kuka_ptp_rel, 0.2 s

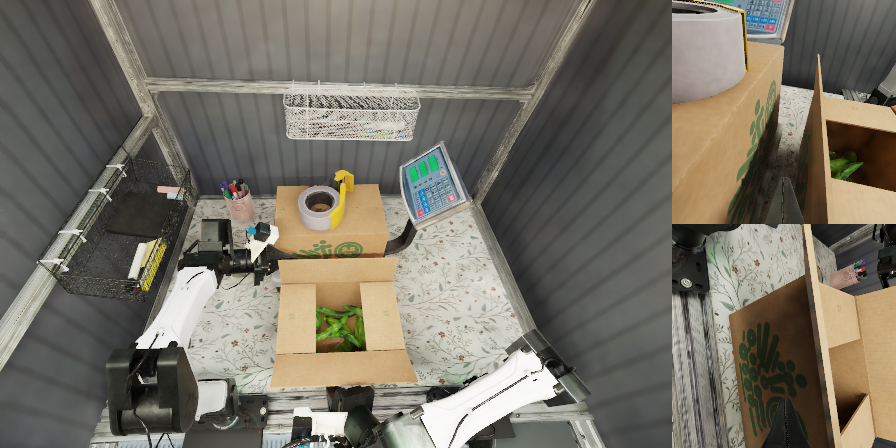R joints 111 92 77 -59 53 10, 4 51 225, 68 45 -58, 70 -13 71, 0. L joints 1 77 56 -31 75 45, 284 145 268, 16 -96 -21, -98 -18 9, 0. Camera -120 69 897, 63 -5 -77, -4 -100 3

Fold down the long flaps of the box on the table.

R: PTP_REL {A1 -3.19, A2 -2.39, A3 1.23, A4 0.27, A5 -1.21, A6 -4.73}
L: PTP_REL {A1 -1.53, A2 -3.23, A3 0.97, A4 -7.34, A5 -3.49, A6 1.83}
